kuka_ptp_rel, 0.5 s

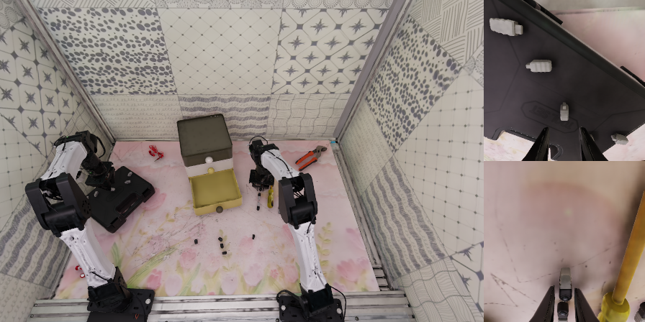R joints 20 140 118 -68 1 25, 444 -148 15, -1 -1 -100, -11 -99 1, 21. L joints 22 121 106 -75 0 -70, 378 457 103, -1 -1 -100, 100 3 -1, 31. Camera -91 -79 908, 61 2 -79, 4 -100 1

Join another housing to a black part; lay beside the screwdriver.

R: PTP_REL {A1 3.17, A2 -13.96, A3 -11.06, A4 -2.99, A5 0.44, A6 3.93}
R: GRIP(21.6)
L: GRIP(31.5)
